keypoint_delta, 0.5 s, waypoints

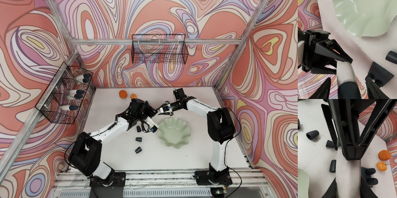R 63 752 497, -90 44 -8, -30 -48 82, 32. L 26 724 463, 64 59 48, -59 79 -19, 58. Camera 896, 0 78 63, 100 1 0

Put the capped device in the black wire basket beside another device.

R500500500490485526510515474 L502502508534455510466545490
